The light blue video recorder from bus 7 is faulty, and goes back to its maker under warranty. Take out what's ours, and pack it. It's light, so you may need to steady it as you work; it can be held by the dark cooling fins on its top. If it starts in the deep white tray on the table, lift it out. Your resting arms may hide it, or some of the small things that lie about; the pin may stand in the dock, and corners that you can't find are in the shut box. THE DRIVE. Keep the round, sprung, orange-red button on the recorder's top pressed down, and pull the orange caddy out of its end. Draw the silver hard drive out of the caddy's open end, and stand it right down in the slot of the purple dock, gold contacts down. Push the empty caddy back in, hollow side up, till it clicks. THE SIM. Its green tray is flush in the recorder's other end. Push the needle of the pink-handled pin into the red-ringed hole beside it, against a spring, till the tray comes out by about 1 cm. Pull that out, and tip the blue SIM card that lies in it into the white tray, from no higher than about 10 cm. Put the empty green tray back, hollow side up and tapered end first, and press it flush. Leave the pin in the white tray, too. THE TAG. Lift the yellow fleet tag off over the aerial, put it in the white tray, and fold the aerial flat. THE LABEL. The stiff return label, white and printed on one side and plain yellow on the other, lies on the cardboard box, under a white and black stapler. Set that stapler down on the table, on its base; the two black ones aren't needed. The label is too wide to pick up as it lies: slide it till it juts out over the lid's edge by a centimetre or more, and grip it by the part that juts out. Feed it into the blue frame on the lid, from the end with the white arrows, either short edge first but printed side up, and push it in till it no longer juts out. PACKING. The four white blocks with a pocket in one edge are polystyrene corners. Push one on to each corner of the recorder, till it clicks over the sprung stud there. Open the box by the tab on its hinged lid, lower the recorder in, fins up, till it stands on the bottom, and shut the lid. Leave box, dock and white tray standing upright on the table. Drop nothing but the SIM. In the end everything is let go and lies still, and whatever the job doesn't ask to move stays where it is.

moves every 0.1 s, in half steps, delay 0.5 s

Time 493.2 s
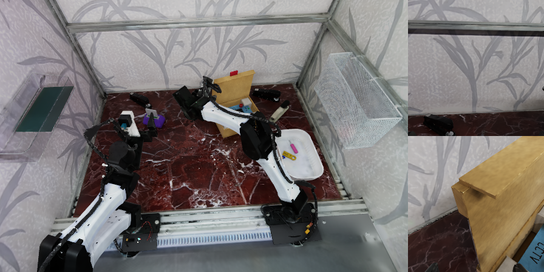C555 R505674430543530585587511452054 L438645374503484599600498497089

R508492492500506490500
R506490492500504492500
R502492494
R500496496
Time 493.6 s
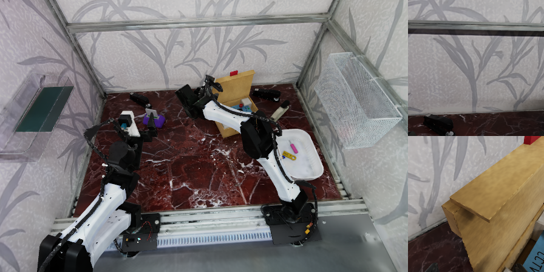C555 R506674430544528585587510451054 L438645374503484599600498497089

hold
hold
hold
hold
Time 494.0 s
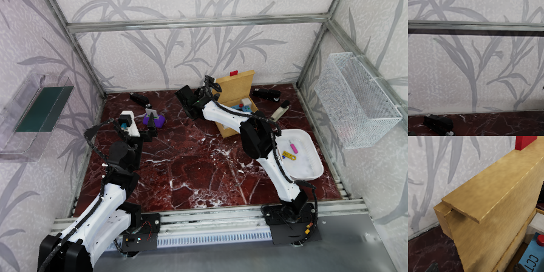C555 R508673430548526584586507449054 L438645374503484599600498497089

R505502518500498502500
R508506536498496502500
R520506549504500506500
R527510555507504512500
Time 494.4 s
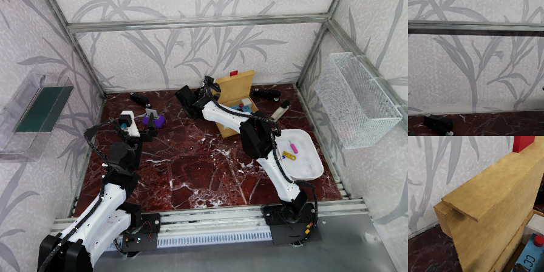C555 R508673429548526584586506449054 L438645374503484599600498497089

R530512535515508521494
R521510513523512529494
R513510485530514537492
R512510467534516544495
R514504453540518548500
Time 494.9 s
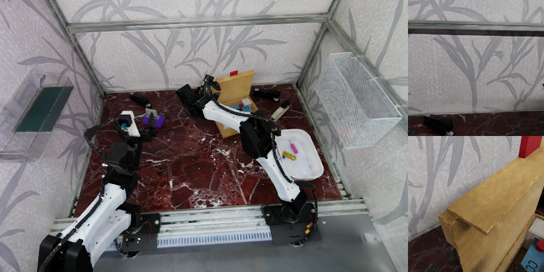C555 R510673433549524584585505448054 L438645374503484599600498497089

R518488449545518554500
R520476449551518563500
R518476453553516567500
R516480457553514569500
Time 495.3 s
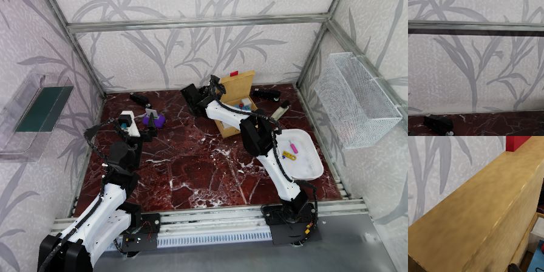C555 R513679434552523582580519444044 L438645374503484599600498497089

R512486459553510569500
R512498461549504566500
R510504460545500564500
R510506466541498558500
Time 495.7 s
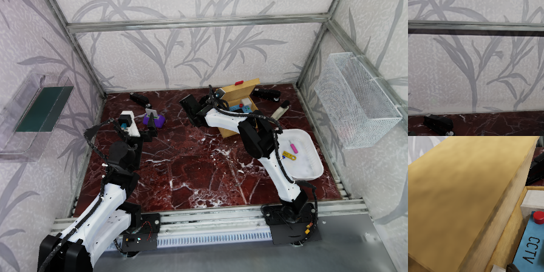C555 R514683426553521582570544444044 L438645374503484599600498497089

R507506472538494552500
R509510476528494541500
R509512476521494531500
R495498480515494525500
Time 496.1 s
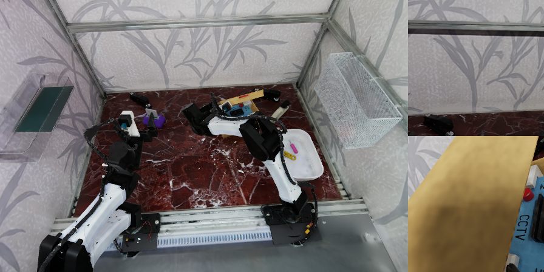C555 R516688419550519584554570452044 L438645374503484599600498497089

R489500475507494516500
R485502473504496510500
R485502471502498508500
R488504467498500502500
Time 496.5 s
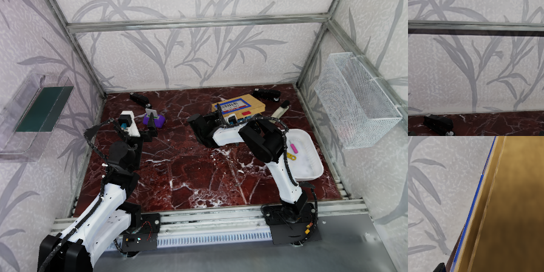C555 R518693414547516587541583462044 L438645374503484599600498497089

R490504465496500498500
R478494463490494492500
R466486460487488487500
R474466453475480479500
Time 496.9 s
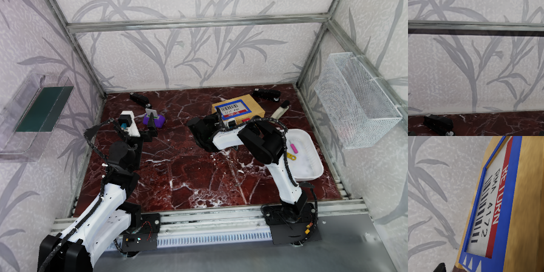C555 R515694411544516588537586466043 L438645374503484599600498497089

R489452445467472470500
R501438442460466466500
R507440440456462462500
R507452442454460462500
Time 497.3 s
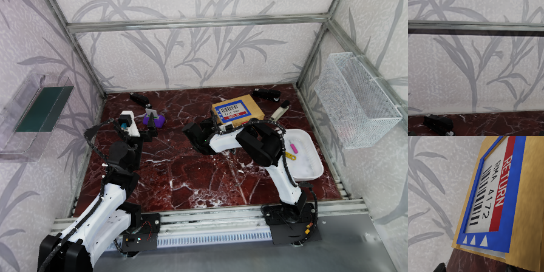C555 R510695406542517589542584464043 L438645374503484599600498497089

R505466442456460460500
R502474450461466468500
R500478458471472477500
R501490472479480485500
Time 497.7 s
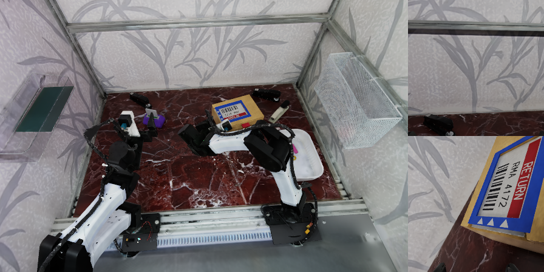C555 R508684398533524591556573461043 L438645374503484599600498497089

R501494482484488493500
R500496490490492498500
R500494492492494502500
R498492494496494504500
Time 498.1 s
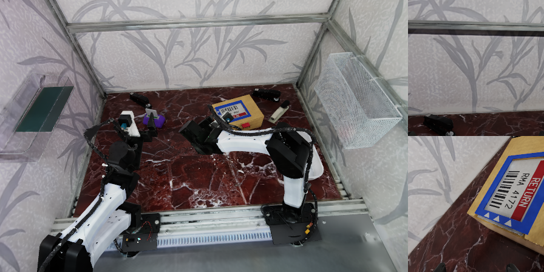C555 R507677391524534591572557460043 L438645374503484599600498497089

R498492494496494506500
R498490496498496506500
R500494496
hold
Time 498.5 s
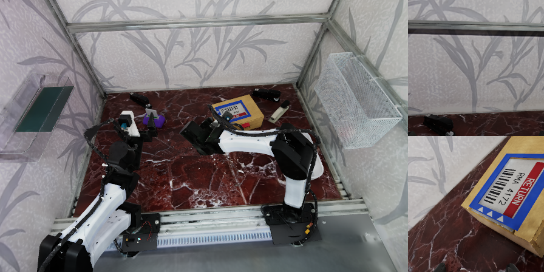C555 R508677390523537590576551460043 L438645374503484599600498497089

R502506498
R502506498
R502506498
R504506498
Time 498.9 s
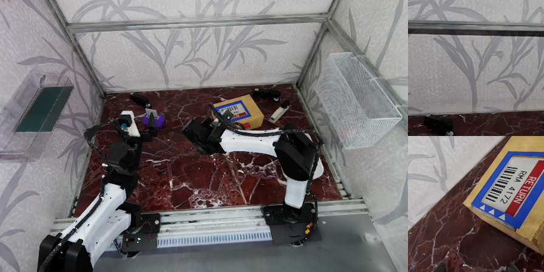C555 R507675389520538590575553461043 L438645374503484599600498497089

R504506498
R502504500
hold
hold
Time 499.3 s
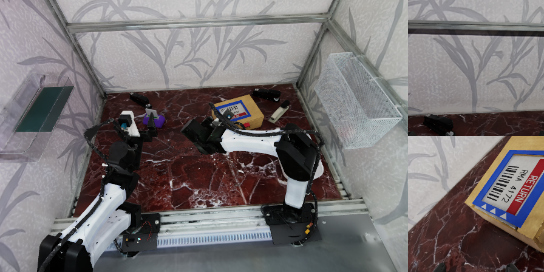C555 R507676389519539590575553461043 L438645374503484599600498497089

hold
hold
hold
hold
hold
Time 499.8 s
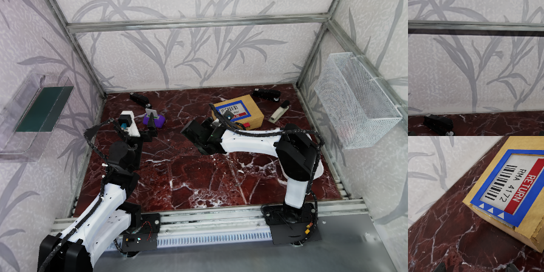C555 R507676389520539590576552461043 L438645374503484599600498497089

hold
hold
hold
hold
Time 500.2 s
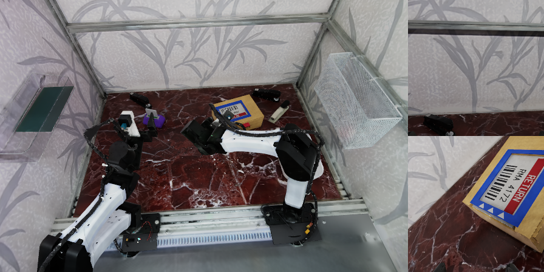C555 R507676389520539590576552461043 L438645374503484599600498497089

hold
hold
hold
hold
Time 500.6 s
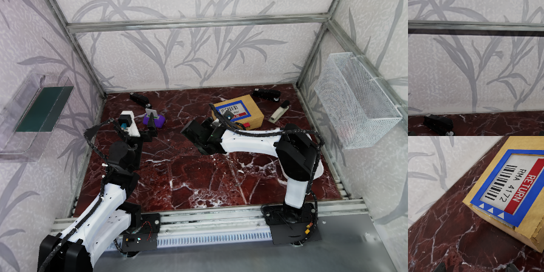C555 R507676389520539590576552461043 L438645374503484599600498497089

done
